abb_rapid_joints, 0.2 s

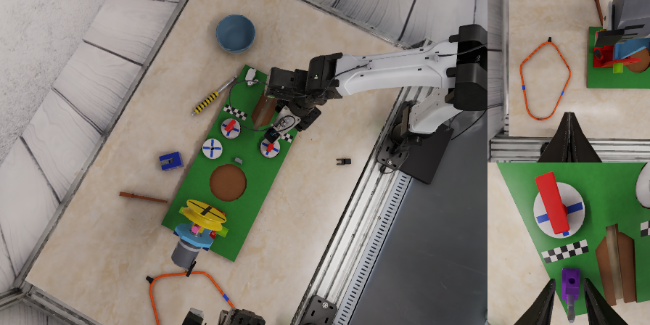R joints 18 101 67 -51 -7 -55, 305 -183 57, 5 15 -99, 96 -29 0, 41. L joints -2 63 62 -65 0 -3, 242 301 195, 41 0 -91, 2 -100 1, 0. Camera 318 72 845, 6 -12 -99, -89 -46 0
T_ROB_R: MoveAbsJ [18.0,100.7,66.6,-50.8,-7.4,-55.5], vmax, fine, tool0;
T_ROB_R: g_MoveTo 40.9;
T_ROB_L: MoveAbsJ [-1.9,62.6,62.0,-65.3,-0.4,-3.2], vmax, fine, tool0;
T_ROB_L: g_MoveTo 0.0;

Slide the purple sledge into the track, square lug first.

T_ROB_R: MoveAbsJ [17.9,100.9,66.5,-50.3,-7.4,-54.9], vmax, fine, tool0;
